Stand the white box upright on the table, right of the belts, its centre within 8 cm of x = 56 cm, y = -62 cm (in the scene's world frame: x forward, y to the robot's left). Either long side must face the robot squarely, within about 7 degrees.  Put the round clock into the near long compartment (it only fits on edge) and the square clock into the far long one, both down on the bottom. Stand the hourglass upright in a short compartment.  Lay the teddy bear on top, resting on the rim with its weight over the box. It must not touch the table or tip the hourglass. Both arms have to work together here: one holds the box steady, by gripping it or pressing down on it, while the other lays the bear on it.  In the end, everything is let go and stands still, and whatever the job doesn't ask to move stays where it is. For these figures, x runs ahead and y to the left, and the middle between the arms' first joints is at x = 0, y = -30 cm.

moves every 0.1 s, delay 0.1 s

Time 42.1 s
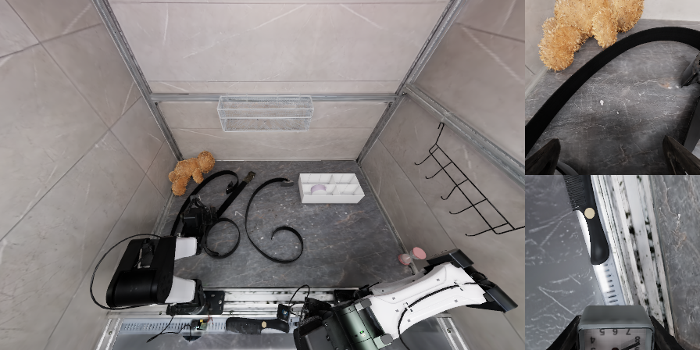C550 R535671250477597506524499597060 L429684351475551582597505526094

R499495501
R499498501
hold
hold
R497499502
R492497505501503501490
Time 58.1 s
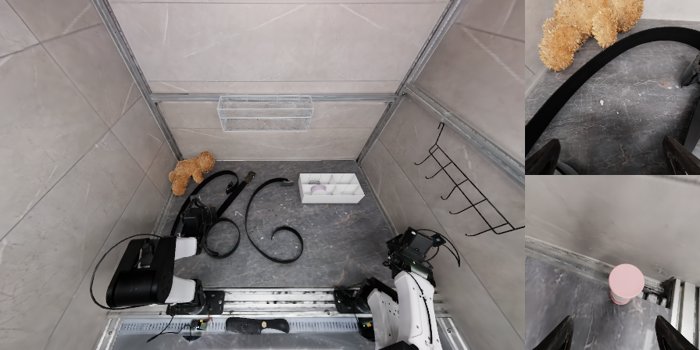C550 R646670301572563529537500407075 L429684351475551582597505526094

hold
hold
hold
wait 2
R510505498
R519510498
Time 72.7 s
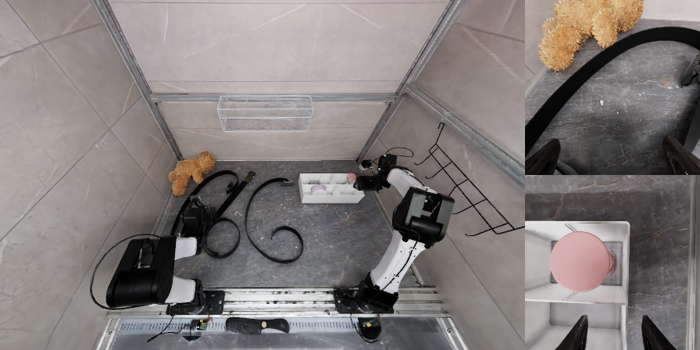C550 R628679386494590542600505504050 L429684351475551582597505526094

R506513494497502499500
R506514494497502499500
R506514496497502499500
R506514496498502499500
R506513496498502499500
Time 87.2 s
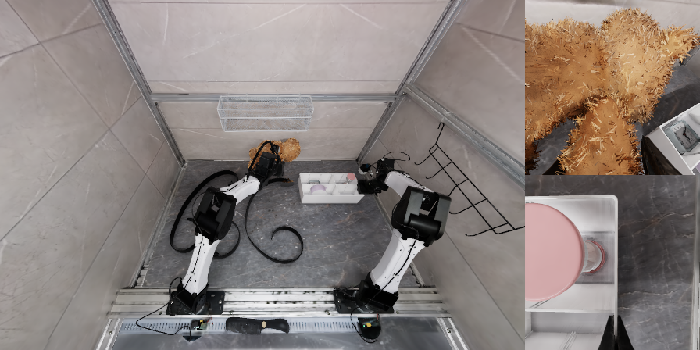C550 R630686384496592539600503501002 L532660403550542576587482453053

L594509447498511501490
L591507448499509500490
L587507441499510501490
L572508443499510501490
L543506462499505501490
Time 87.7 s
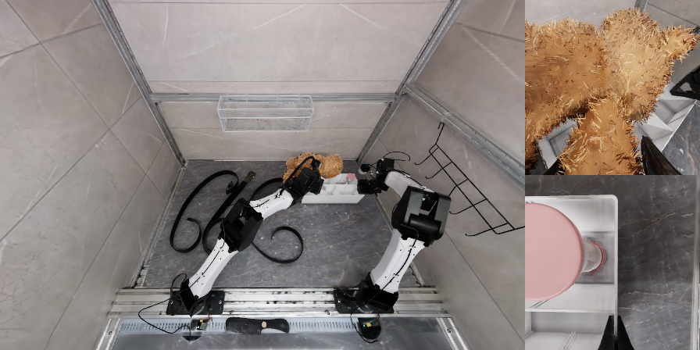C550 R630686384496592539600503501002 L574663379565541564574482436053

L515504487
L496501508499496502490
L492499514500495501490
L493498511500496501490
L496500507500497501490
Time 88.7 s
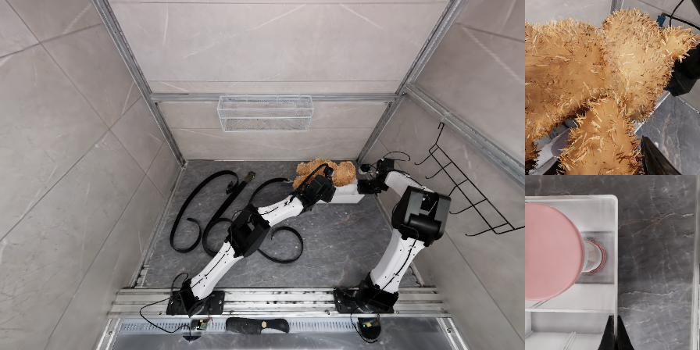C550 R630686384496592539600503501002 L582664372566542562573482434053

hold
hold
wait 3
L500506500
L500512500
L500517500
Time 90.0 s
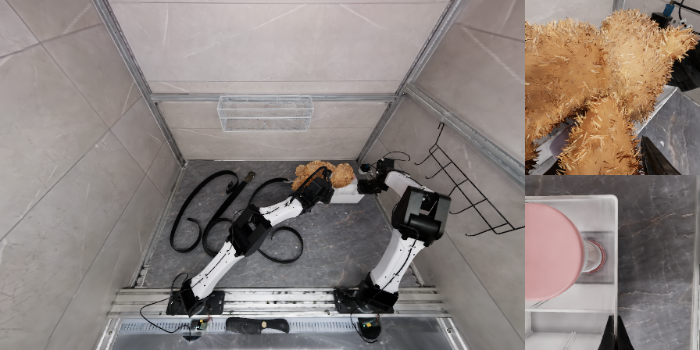C550 R630686384496592539600503501002 L581668373566543562573482434053

L499516499
L499516499
L500513499
L499510499
L499508499
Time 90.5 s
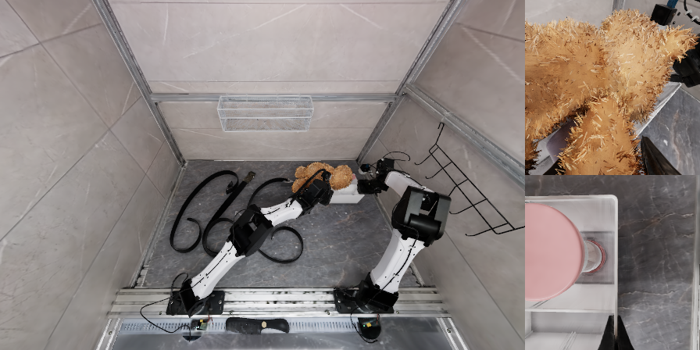C550 R630686384496592539600503501002 L582671373566543562573482434053

L499507499
L499507499
L499508499
L499507499
L499506499
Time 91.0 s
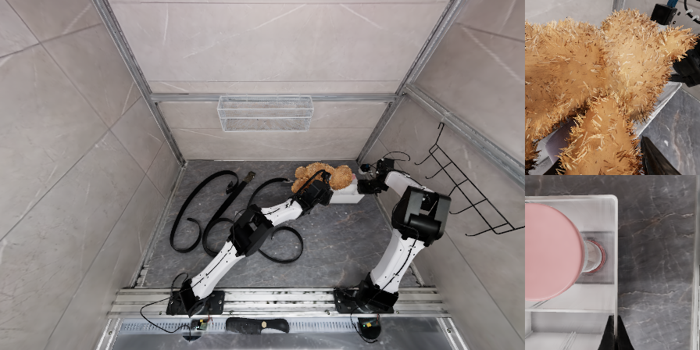C550 R630686384496592539600503501002 L582672373566542562573482434053

L499506499
L499506498
L499505498
L499505498
L499505498
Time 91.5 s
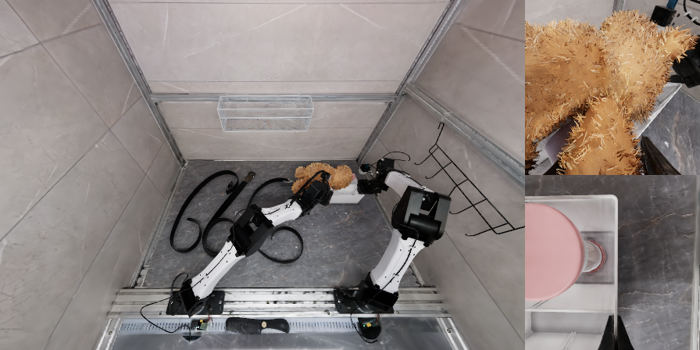C550 R630686384496592539600503501002 L582672373567541563573482434053

L499505498
L499505498
L499505498
L499505498
L499505499
L499505499
L499505498
L499504499
L499505499
L499504499
L499504499
L499504499
L499504499498500502523
L499504499498500501523
L499503499499500501520
L502495502
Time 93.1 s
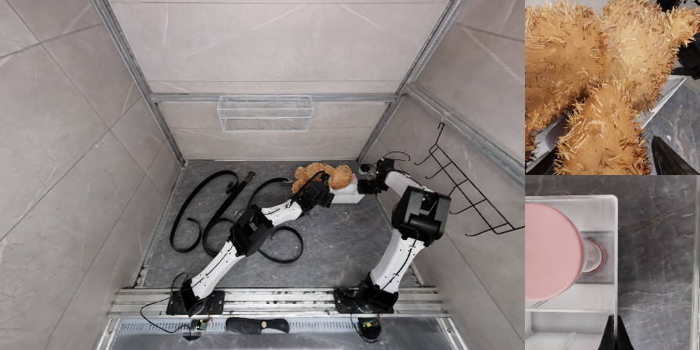C550 R630686384496592539600503501002 L581675372565545561574483435074

L503491503503500496500
L503490503503500496500
L495485495503500496500
L487480488502500497500
R501500500500500500528 L479471481
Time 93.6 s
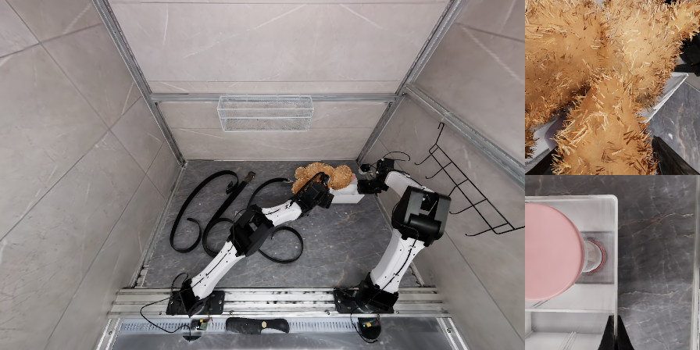C550 R630686384496592539600503502002 L580676372565545561573483434074

R501500500501500500528 L477460478
R502483499500500499521 L479448478502500496500
R505467496499501497500 L481436479503500495500
R506446488499501496500 L482427480504500494500
R506433478499501496500 L482424479504500494500
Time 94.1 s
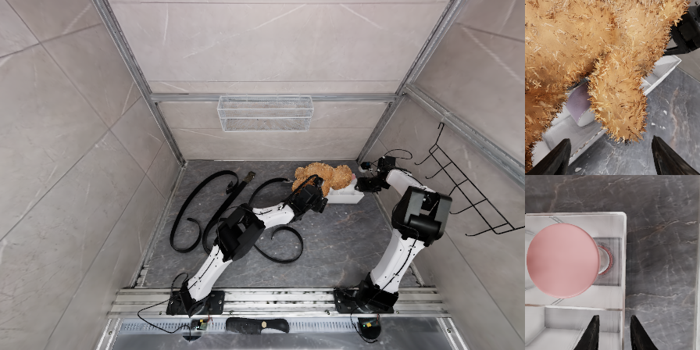C550 R629681386492591541600507503029 L570671364564548560574483435074

R504448476498501496500 L488442484503500495500
R506468480497501496500 L493462488502500497500
R506492484495501497500 L498480492
R506506486494501497500 L499489492
R507506489495501497500 L499487493
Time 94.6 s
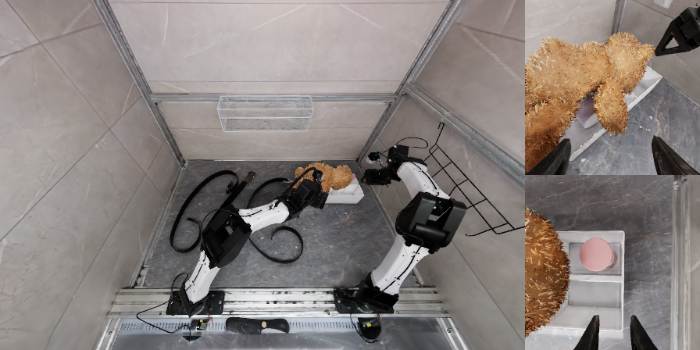C550 R628664383492590543600507503029 L566657361566544562573482434074

R508505491497501496500 L500485493
R508504493497501496500 L500484494
R507504494497501496500 L500483496
R504502495498500497500 L499485499502499498500
R502502497 L499492501
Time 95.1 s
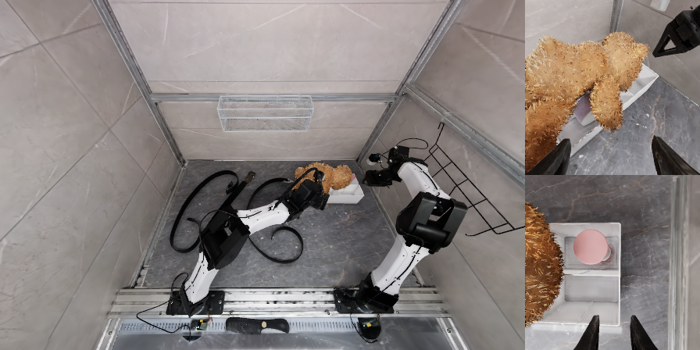C550 R630665381494591540600506502029 L566655359566544561573482434074

R501501498
L500503501
R500498500 L501503501
R500498501 L501503501
R499498501 L501503501
R500498501 L501503501
R500498501 L501503501
R500498501 L501503501
R499498501 L501503501
R500498501 L501503501
R500498501 L501503501
R499498501 L501502501
R499498501 L501503500
R499498501 L501502500
L501502501
L501502500
L501502500
hold
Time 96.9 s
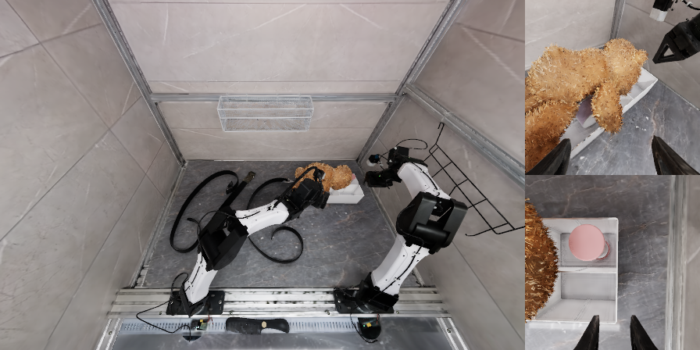C550 R630666380495592539600504502029 L566653359566543562573482435074

hold
hold
hold
hold
hold
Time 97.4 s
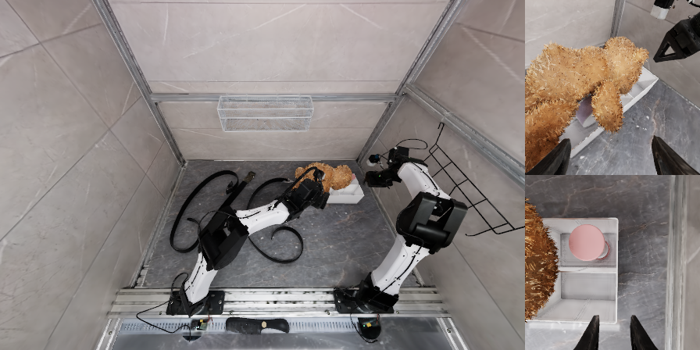C550 R630666380495592539600504502029 L566654359566543562574482435074

hold
hold
hold
hold
hold
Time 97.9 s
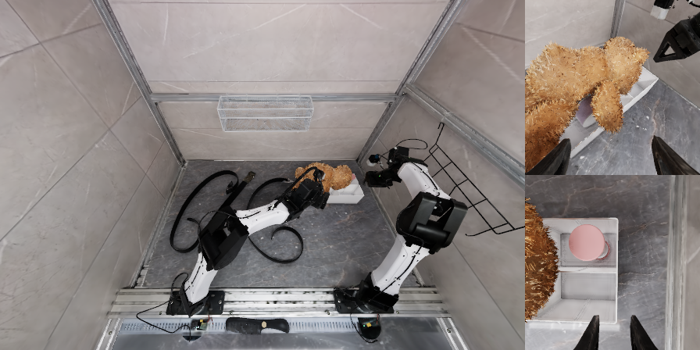C550 R630666380495592539600504502029 L566654359566543562574482435074

done
